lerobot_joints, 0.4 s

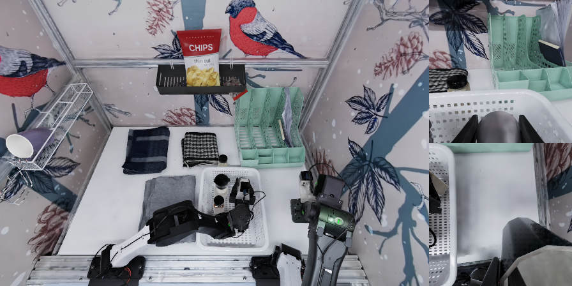R joints -23 43 66 -84 -1 -20, 139 -354 241, 46 -15 -88, -7 -99 14, 8. L joints -73 143 86 61 -67 3, 304 -184 116, 99 -12 2, -12 -99 1, 42. Camera -121 -63 896, 63 0 -77, 0 -100 0
{"right_j1.pos": -23.2, "right_j2.pos": 43.2, "right_j3.pos": 66.4, "right_j4.pos": -83.8, "right_j5.pos": -0.9, "right_j6.pos": -20.1, "right_grip.pos": 9, "left_j1.pos": -72.6, "left_j2.pos": 143.1, "left_j3.pos": 86.0, "left_j4.pos": 60.7, "left_j5.pos": -66.8, "left_j6.pos": 3.0, "left_grip.pos": 48}

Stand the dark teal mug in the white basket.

{"right_j1.pos": -23.2, "right_j2.pos": 43.2, "right_j3.pos": 66.4, "right_j4.pos": -83.8, "right_j5.pos": -0.9, "right_j6.pos": -20.1, "right_grip.pos": 2, "left_j1.pos": -72.7, "left_j2.pos": 142.9, "left_j3.pos": 85.5, "left_j4.pos": 59.4, "left_j5.pos": -66.3, "left_j6.pos": 2.8, "left_grip.pos": 41}
